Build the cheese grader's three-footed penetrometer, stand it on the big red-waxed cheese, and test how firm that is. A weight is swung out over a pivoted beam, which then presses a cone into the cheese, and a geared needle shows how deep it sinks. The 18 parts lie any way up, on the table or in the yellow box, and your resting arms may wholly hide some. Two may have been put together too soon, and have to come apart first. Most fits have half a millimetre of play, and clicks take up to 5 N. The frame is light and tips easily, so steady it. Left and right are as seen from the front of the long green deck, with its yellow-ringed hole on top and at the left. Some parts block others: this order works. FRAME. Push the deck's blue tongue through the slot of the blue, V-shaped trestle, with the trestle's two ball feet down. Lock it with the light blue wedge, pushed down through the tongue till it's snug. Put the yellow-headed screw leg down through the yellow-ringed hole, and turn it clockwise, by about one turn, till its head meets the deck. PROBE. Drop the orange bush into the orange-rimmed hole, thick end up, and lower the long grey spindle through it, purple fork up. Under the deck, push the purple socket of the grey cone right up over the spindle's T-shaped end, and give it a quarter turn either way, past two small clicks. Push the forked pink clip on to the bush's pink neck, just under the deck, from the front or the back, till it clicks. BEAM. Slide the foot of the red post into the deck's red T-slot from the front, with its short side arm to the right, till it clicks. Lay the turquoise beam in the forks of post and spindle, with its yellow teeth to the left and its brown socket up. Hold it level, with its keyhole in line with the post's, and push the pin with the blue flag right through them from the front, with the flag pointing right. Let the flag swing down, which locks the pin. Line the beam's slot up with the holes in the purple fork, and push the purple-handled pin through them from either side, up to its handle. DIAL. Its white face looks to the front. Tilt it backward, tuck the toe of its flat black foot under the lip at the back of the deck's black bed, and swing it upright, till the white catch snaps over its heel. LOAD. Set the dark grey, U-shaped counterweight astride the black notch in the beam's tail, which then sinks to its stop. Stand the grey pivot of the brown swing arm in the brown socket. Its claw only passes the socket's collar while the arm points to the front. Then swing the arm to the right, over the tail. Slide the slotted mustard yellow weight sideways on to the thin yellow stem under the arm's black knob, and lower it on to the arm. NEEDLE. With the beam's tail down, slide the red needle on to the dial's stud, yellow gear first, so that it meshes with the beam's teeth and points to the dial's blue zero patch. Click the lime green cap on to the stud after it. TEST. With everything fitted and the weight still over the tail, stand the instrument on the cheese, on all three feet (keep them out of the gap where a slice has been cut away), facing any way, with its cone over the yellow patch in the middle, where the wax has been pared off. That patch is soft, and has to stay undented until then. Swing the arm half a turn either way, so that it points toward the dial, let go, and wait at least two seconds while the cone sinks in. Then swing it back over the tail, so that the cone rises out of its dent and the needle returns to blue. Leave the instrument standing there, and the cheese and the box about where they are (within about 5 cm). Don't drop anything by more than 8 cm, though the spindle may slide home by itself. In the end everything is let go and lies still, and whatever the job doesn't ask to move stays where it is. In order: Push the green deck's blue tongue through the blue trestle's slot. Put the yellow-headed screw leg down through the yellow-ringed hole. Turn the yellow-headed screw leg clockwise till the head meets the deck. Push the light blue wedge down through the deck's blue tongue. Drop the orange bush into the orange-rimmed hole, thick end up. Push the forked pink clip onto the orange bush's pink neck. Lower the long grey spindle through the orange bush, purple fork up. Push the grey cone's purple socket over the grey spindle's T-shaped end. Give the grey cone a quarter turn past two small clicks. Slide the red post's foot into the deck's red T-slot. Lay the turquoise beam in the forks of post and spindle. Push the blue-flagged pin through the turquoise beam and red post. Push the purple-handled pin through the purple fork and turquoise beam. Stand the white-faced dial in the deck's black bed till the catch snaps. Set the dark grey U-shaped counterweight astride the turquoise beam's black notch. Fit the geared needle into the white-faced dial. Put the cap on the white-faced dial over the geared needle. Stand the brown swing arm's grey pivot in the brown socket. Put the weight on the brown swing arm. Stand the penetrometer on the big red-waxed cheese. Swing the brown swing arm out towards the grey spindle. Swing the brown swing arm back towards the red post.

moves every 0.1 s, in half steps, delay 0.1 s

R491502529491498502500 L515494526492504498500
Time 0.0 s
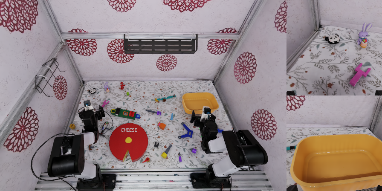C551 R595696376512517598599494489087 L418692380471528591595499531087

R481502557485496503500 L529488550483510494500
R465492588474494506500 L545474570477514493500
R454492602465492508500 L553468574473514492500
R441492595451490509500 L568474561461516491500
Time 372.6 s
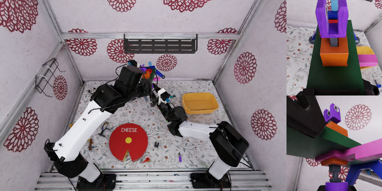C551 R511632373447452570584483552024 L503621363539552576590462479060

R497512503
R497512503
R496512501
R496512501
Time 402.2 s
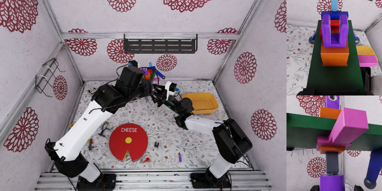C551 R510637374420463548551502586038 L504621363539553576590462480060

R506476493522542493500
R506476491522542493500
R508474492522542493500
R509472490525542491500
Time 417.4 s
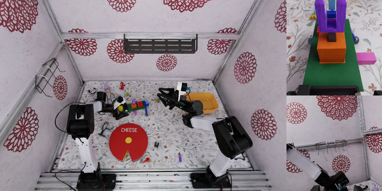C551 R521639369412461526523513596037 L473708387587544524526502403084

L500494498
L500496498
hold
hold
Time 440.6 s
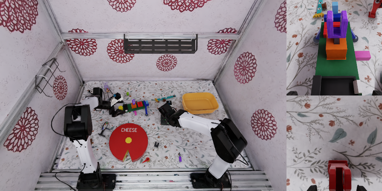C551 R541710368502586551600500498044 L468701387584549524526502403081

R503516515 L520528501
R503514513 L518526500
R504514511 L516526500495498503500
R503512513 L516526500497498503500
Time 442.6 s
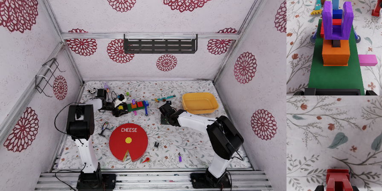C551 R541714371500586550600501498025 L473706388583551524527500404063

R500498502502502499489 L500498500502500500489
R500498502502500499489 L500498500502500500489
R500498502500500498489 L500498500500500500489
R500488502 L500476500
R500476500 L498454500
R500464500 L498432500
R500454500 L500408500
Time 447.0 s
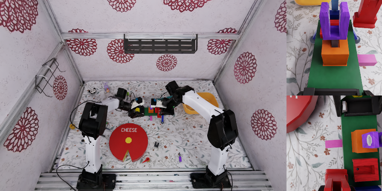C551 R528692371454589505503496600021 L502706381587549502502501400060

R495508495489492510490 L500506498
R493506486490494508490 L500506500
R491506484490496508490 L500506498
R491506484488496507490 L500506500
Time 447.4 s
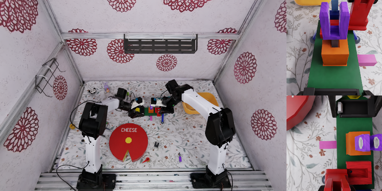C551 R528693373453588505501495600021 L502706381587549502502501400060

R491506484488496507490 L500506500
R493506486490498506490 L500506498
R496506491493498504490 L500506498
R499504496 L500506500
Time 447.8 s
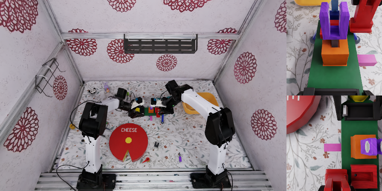C551 R527693372451587501499498600021 L502706381587549502502501400060

R500504498 L500506500
R502504500 L500506500
L500506498
L500506500
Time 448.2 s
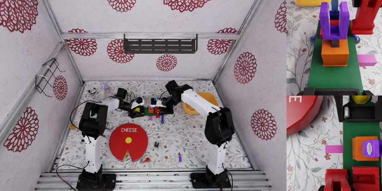C551 R527694371450587500499500600021 L502706381587549502502501400060

L500506500
L500506500
R501500504 L500506498
R500502508 L500506498
R501504513 L500506498
R503506515 L500506498
R503504513 L500506498
R501502513 L500506498
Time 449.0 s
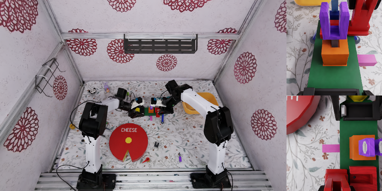C551 R527695373450587500499500600021 L502706381587549502502501400060

R500498510 L500506498
R500498508 L500506498
R500498510502498499490 L501506496
R501496515504500499490 L502506492496502501490
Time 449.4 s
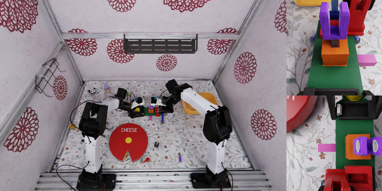C551 R527695374450587500499500600021 L502706381587549502502501400060

R499496512 L502506492
R501496515 L504506491
R500496516506500499490 L505508489
R500496510 L502506492
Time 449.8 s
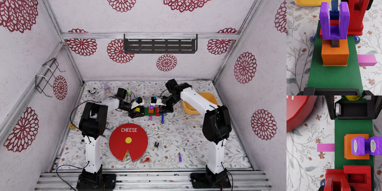C551 R527695375450587499499500600021 L502706381587549502502501400060

R500498500500500498490 L500506498498500501490
R501500496 L500506498
L500506498
L500506498
L500506498
L500506498
L500506498
L500506498
L500506498
L500506498
R501498502 L500506498
R501500506 L500506498
R500496518506500499490 L504508491496502501490
R499492531512500501490 L506508483492504498490
R499490547516502500490 L510508476490506498490
R499488559520502501490 L512510468488508497490
R498488561520502501490 L509510469488508499490
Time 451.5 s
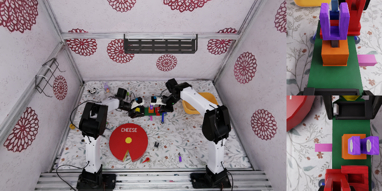C551 R527695376451587500499499600021 L502705381588548502501501400060

R499488557518502502490 L509510469488506499490
R499488559518500504490 L509510469488506499490
R498488561519500505490 L509510469488506499490
R499488566519502505490 L509510469488506499490
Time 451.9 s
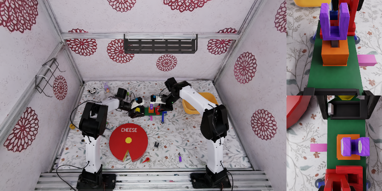C551 R527695378452588500499500600021 L502705381588548502502501400060

R499488567521502505490 L510510467488508499490
R499488567521502505490 L510510467490508500490
R498490569523502505490 L510510467490508500490
R499492557519502505490 L506508473494508501490
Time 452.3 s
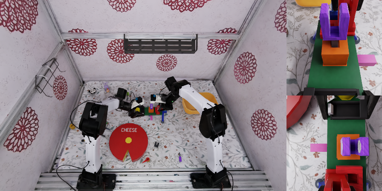C551 R527694379452588498498502600021 L502705382588548502503500400060

R499494549518502504490 L505508479496506501490
R498496543516502504490 L505508481496506501490
R497498538514502503490 L502508484498506501490
R499498533510502502490 L501508488500504502490
R498500526508502502490 L500508492
R497502520505500503490 L499508496501502504490
R499502522505500503490 L499506496
R499502522505500503490 L499506494
R499502522505500503490 L499506494
R497502522505500503490 L499506496
R499502522506500501490 L499508494
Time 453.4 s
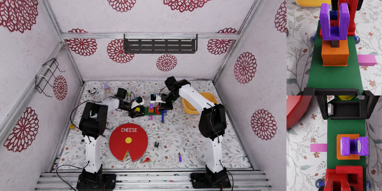C551 R527694379452588497498502600021 L502705382588548502503500400060

R499502520506500501490 L499506494
R497502520508500502490 L499506494
R498502518508500502490 L499506494
R498500518508500500490 L499506494
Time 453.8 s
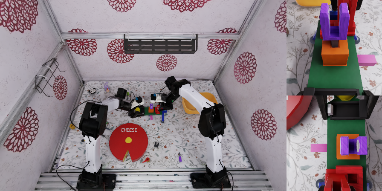C551 R527694379451587496498503600021 L502705382588548503503500400060

R498502518508500500490 L499506494
R498500518508502500490 L499506494
R498500516508502500490 L499506494
R498500516508502500490 L499506494
R500500508506500499490 L500504498500502500490
R500500500505498497490 L501502502500500500490
R501494521515500499490 L507504487495504497490
R500490543525500500490 L513504472491508496490
R501482566533502501490 L516504458485510492490
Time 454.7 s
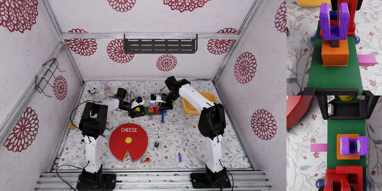C551 R527695379451587496497503600021 L502705382588548503503500400060

R500476590541504501490 L521506445481514492490
R501476593540506503490 L520506447481514492490
R499476582534506504490 L520504449481512492490
R500474580534504504490 L520504449481512492490
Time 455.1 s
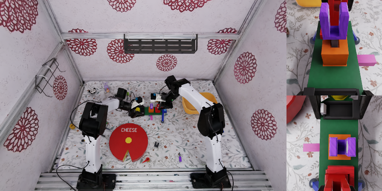C551 R527695382452587499496500600021 L502706382588548503503501400060

R499474582534506504490 L520504449481514492490
R499486539514504501490 L508502475491506496490
R499498496496502499490 L498502501500500500490
R499498496
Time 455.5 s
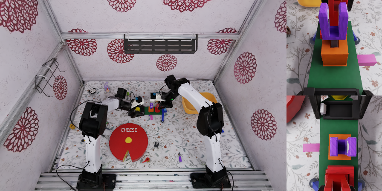C551 R527695383452588498495500600021 L502706383588548504504501400060

R501498496
L501502494
L501502494
L501502496
L501502496
L501502496
L501502496
L501502496
L501502496
L501502496
L501502496
L501502496
L501502496
L501502496
L501502496
L501502496
L501502496
L501502496
L501502496
L501502496
L501502496
L501502496
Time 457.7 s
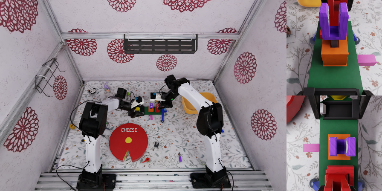C551 R527695383452588498496500600021 L502706383588548504504500400060

R502500500501498504490 L500502498
R505502503503496507490 L500502502500500500490
R505496530515498508490 L508504485495504497490
R507488557527498508490 L516504467487508493490
R508478582539500507490 L522504450481512492490
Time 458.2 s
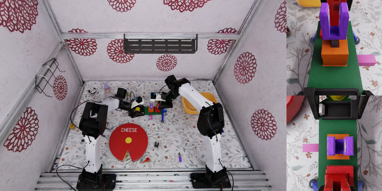C551 R527695383451587499497500600022 L502706383588548503503501400060

R507468602550500507490 L526506434474516488490
R506468600548500507490 L527504436476516488490
R506470600548500507490 L525504438476516488490
R503486548523496505490 L512502474489506493490
R501502496499492504490 L498502508500496500490
R502502499501492504490 L498502508
R504502501501494502490 L499502504
R504502501501494502490
R504502501501494502490
R504502501501494502490
R504502501501492502490
R504502501501494502490
R504502501501494502490
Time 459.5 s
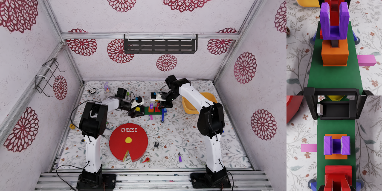C551 R527695383450587499497500600022 L502706383588548503503501400060

hold
hold
hold
hold
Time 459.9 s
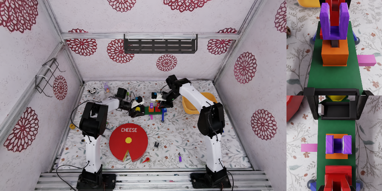C551 R528695384449586499496498600022 L502706383588547504504501400060

hold
R500502498498500500526
R500502498498500500526
R499502498498500500518
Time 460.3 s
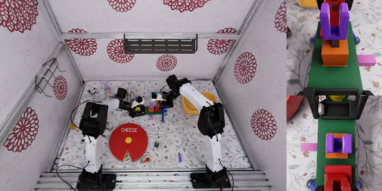C551 R528695384449586500495498600037 L502706383588547504504501400060

R493502494
R490502491
R490502491
R493502494
R493502494
R493502494
R495502497
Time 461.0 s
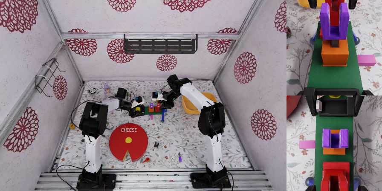C551 R529695385449586500496498600046 L502706383588547504504501400060

hold
hold
hold
hold
L498500500500500500526
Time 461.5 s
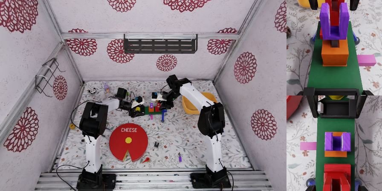C551 R528695384449586500495498600046 L502706383588547504504501400060

L500498498500500500526
L500494500500500500519
L501480504
L503474507507500497500
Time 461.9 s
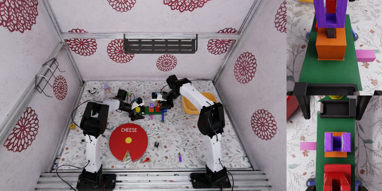C551 R528695384449586499496498600046 L502709382588548502504497400084

L503474507507500497500
L503474507507500497500
L503474507507500497500
L503474507507500497500
L503474507507500497500
L503476507507500497500
L503476507507500497500
L501478506506500499500
L501486504
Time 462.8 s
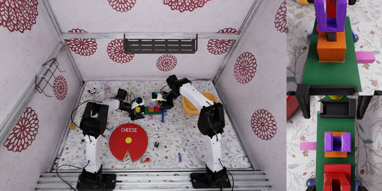C551 R528695384449586499496498600046 L502707382588548503504499400085

L501492504
hold
hold
L500504498
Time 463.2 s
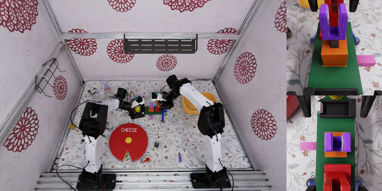C551 R528695384449586499496498600046 L502705383588547504504501400085

L500504498
L500504498
L499504498
L500504498
L500504500
hold
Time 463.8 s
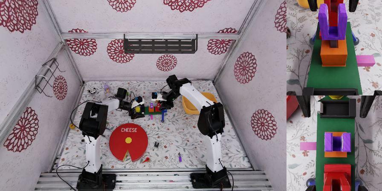C551 R528695384449586499496498600046 L502705383588547504504501400085

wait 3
R504490501 L496494499
R510484500 L492486500
R516472500 L488474499
R522466495 L482460500
R528458494499502498500 L478450499
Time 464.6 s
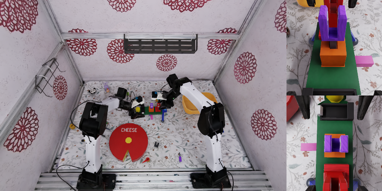C551 R528692385449586500496498600046 L502704382588548503503499400085

R530458493 L476444498
R531456491 L471446500
R531454489 L470450497
R529452500495512495500 L479466495
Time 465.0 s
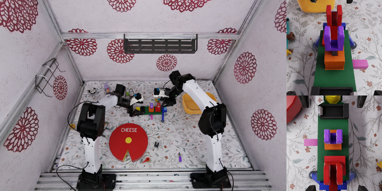C551 R531686385449586501497497600046 L500697383587548503503501400085

R526456510490524489500 L485478492
R527478525485542486500 L491486494
R534510532480558481500 L493488494
R542544541475576476500 L492488498
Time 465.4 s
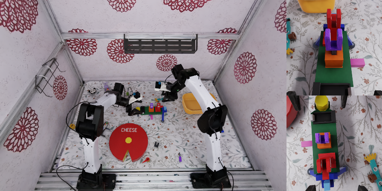C551 R533677389449586506508497600046 L499695383587549503503500400085

R545556554477590476500 L494486499
R544564568483598477500 L494486499
R542566577490604481500 L496488499
R540582583495606485500 L499492498
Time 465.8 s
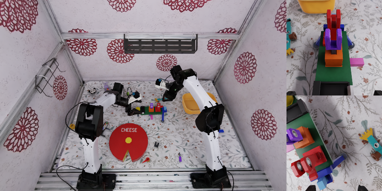C551 R537684395461591512546507589046 L498694382587549503503500400085

R540592585499608487500
R536598584504604491500
R534598584510598494500
R528588572511578496500
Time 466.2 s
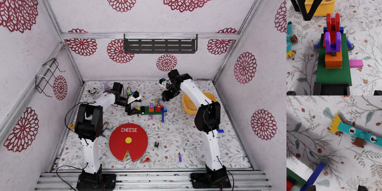C551 R542699404476594522582508556046 L498693382588547503503501400085

R521578560515560497500 L500504500
R514548544515538497500 L500504500
R509524531513522497500
R506504526511512496500
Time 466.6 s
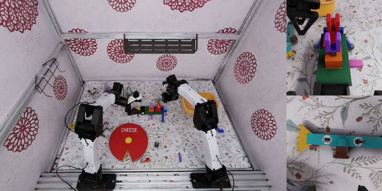C551 R544710409483594529594507532046 L498693382588547503503501400085

R506502520510508494500
R507504514508506494500
R505502513508504494500
R504504509505502495500
